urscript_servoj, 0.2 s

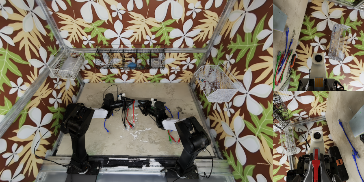R joints 24 100 42 48 -26 96, 392 -40 172, 61 77 -16, -25 0 -97, 42. L joints -20 116 58 52 49 -99, 420 10 165, 32 -94 -9, 27 1 96, 11. Camera -97 -48 886, 65 4 -76, 4 -100 -2
servoj([0.4173, 1.7415, 0.7256, 0.8415, -0.4475, 1.6739]) # right
rq_move(144) # right
servoj([-0.3534, 2.0273, 1.0142, 0.9052, 0.8561, -1.7257]) # left
rq_move(225) # left

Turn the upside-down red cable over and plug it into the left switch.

servoj([0.4575, 1.7598, 0.7584, 0.8222, -0.4079, 1.6832]) # right
rq_move(143) # right
rq_move(255) # left
